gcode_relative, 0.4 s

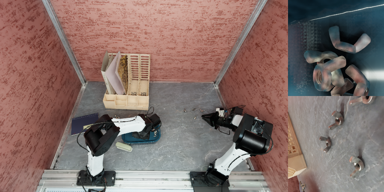R 353 -352 70, 57 63 -53, -37 -38 -85, 14. L 242 78 28, 21 17 -96, -12 -97 -20, 16. Camera -135 51 896, 63 0 -78, 1 -100 0

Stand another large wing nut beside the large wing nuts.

T1 G91 G1 X0.0 Y0.0 Z0.0 A0.0 B0.0 C0.0 S14.8
T2 G91 G1 X0.1 Y-0.5 Z-0.6 A-0.1 B-0.1 C0.0 S2.6
